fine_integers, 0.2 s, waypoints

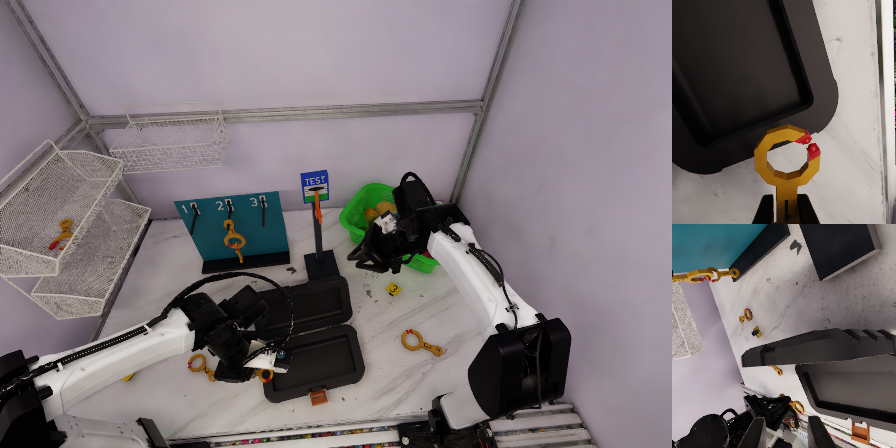R 309 -140 253, 23 68 -70, -26 -65 -72, 24. L 146 111 87, -6 -16 -99, -98 21 3, 10. Camera -126 -65 822, 69 -5 -72, -8 -100 -1
30880,-13988,25280,-23068,4273,-1454,2359,14566,11115,8748,18815,-23242,1280,1002

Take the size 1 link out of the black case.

30859,-13982,25280,-23069,4251,-1462,2350,12791,14748,8727,16833,-24649,920,0
